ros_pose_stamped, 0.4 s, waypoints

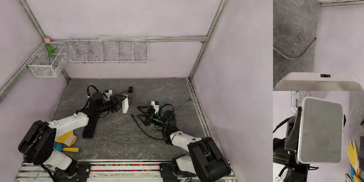R 270 -85 205, 44 90 1, 0 1 -100, 91. L 357 14 201, 52 -81 -27, 8 -28 96, 69. Camera -121 -73 878, 64 0 -77, 0 -100 -1
right_pose: {position: {x: 0.2701, y: -0.0852, z: 0.2050}, orientation: {x: -0.685, y: 0.161, z: -0.161, w: 0.692}}
right_gripper: {position: 0.0912}
left_pose: {position: {x: 0.3567, y: 0.0137, z: 0.2012}, orientation: {x: 0.774, y: 0.194, z: 0.195, w: 0.570}}
left_gripper: {position: 0.0690}

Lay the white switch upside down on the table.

right_pose: {position: {x: 0.2674, y: -0.0853, z: 0.1951}, orientation: {x: -0.691, y: 0.161, z: -0.150, w: 0.689}}
right_gripper: {position: 0.0919}
left_pose: {position: {x: 0.3481, y: 0.0364, z: 0.1309}, orientation: {x: 0.920, y: 0.152, z: 0.230, w: 0.279}}
left_gripper: {position: 0.0283}
